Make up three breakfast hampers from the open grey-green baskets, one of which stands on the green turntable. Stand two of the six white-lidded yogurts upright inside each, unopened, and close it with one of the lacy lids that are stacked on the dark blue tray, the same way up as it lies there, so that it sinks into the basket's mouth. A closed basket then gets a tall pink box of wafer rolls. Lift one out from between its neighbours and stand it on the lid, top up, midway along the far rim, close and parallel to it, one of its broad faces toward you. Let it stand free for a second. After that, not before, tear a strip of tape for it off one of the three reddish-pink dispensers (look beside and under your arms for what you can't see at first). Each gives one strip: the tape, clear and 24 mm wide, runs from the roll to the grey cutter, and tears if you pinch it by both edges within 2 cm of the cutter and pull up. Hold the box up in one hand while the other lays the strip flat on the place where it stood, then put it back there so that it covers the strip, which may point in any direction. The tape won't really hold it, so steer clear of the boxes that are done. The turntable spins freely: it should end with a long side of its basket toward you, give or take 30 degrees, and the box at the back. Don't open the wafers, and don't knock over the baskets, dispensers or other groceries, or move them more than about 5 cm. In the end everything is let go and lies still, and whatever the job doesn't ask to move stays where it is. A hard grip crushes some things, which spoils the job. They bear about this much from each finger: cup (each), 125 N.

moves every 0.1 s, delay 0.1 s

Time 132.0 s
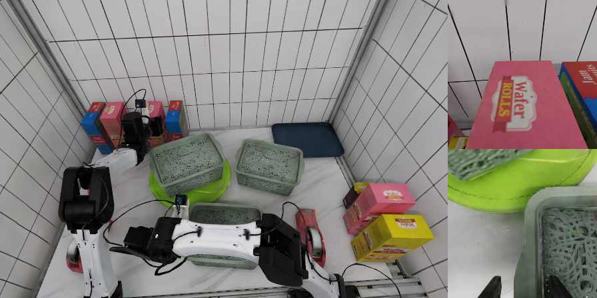C549 R476680323502581559600500497044 L429661432499524597600497501062

R502487500 L500490499
R501473500 L500480499
R513458500498500500500 L500463500
R524449500 L501447499
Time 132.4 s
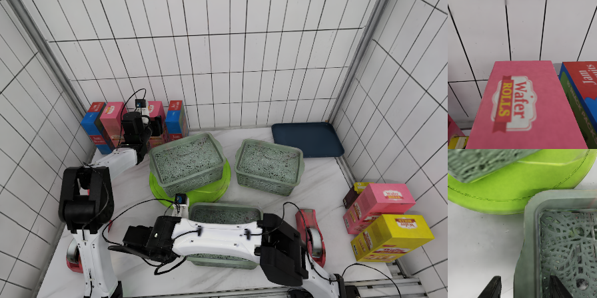C549 R476678323503581559600499497044 L429661432499524597600497501062

R541460500495500499500 L501437499
R550466502494500500500 L501431498504500500490
R552476503493500500500 L501432497505500500490
R549486502493499500500 L501438496504500500490
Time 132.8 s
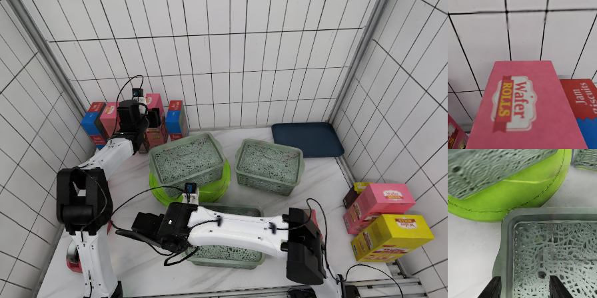C549 R486666325502583556600500496044 L429650433499527596600497502062

R545492501493498501500 L501443496503500500490
R543495500493498501500 L501445496503500500490
R540494501494498503500 L501447496504500500490
R539494501494498504500 L501452496503500500490
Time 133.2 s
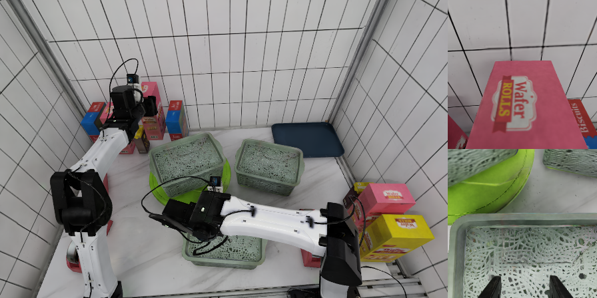C549 R503664326505586550600497496044 L428637434499527596600497502062

R539495501494497504500 L501459496
R539497501495497504506 L501467497
R539498501495497504506 L501477499
R538500500495497503500 L501487501
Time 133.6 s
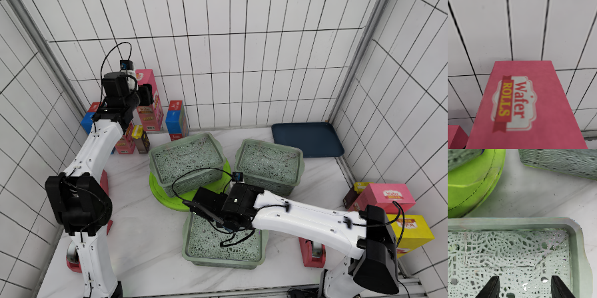C549 R518663327504589545600498495048 L428624433499524597600497502062

R538500501495497503500 L501494502
R538502501495497503500 L502498504
R538503500495496503500 L502501505
R538503500495496503500 L502500505
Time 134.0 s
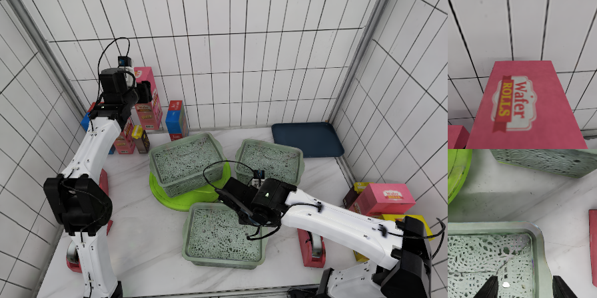C549 R532664329504592540600498494049 L428622432499526597600498502062

R537504501495495503500 L502498505
R536505501495495503500 L501496505
R536506501495494503500 L501496504
R535506501495494503500 L501495503
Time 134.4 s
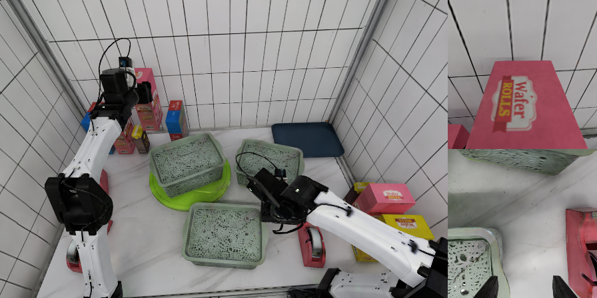C549 R547666330504594534600499493049 L428623432499526596600498502062

R534506502496494503500 L501495502
R534506502496493503507 L501494501
R533507503496492504507 L501495501
R531506503496492504500 L500497500
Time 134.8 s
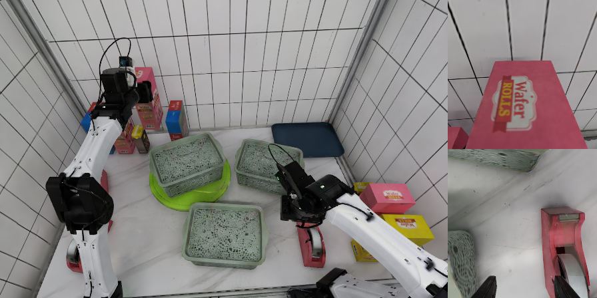C549 R562669331503596528600499492054 L428623433499525597600498502062

R518503503498492503500
R512502503499491503500
R510502504500492503500
R513502504500494503500
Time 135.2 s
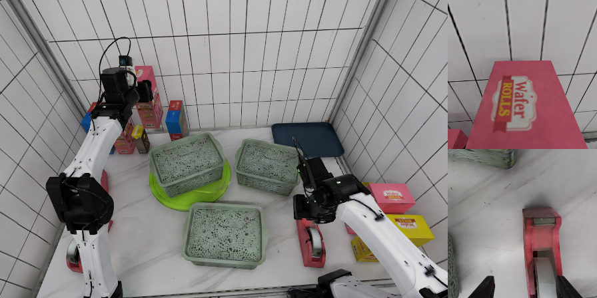C549 R570671332502597524600499495056 L429622433499524597600497501062

R512502504500495503500
R508501504501495503500
R505501504501495503500
R504501504501496503500
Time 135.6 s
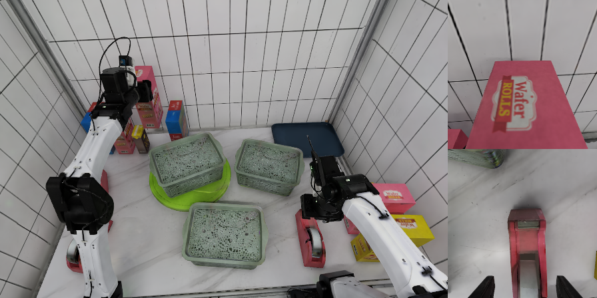C549 R576672332501598522600500496056 L429622433499524597600498502062

R504501504501497503500
R504501504501497503500
R504502504500497503500
R501501504501498502500
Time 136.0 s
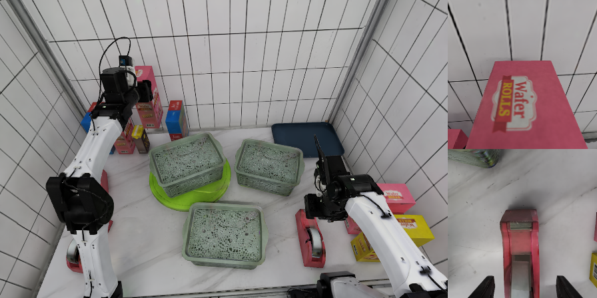C549 R579672333500598521600500497056 L429622433499524597600498502062

R498500504501498502500
R496499504502498502500
R497499503502498502500
R497499503502498502500
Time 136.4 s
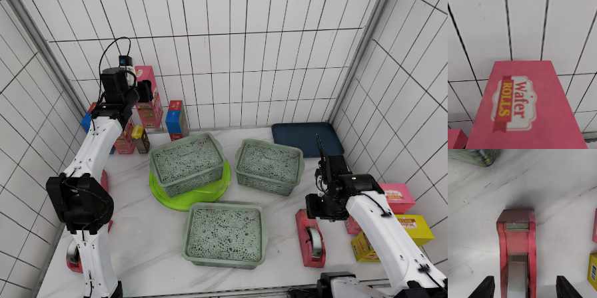C549 R580673333500598520600500498056 L429622433499524597600498502062

R496499503502498502500
R497499503502499502500
R498499502
hold
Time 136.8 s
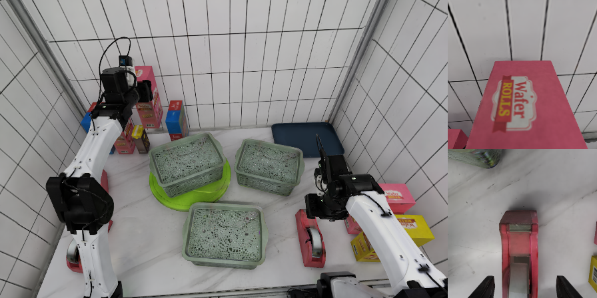C549 R579673333499598521600501499056 L429622433499524597600498502062

hold
hold
hold
hold
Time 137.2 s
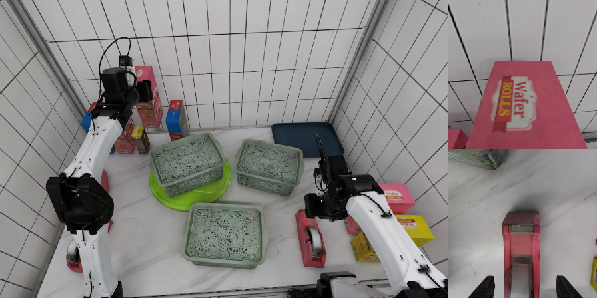C549 R579673334498598522600502500056 L429622433499524597600498502062

hold
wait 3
L497490492501505500490
L494480484501509500490
L495464471501517500490
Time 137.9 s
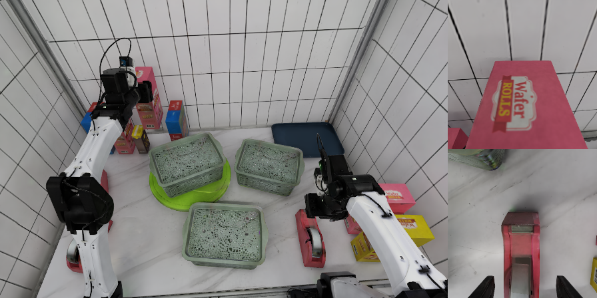C549 R579672334498598522600502499056 L429623433500526597600498500062

L493443459503522499490
L504433448505526499490
L511442458506521499490
L523448456505524499490
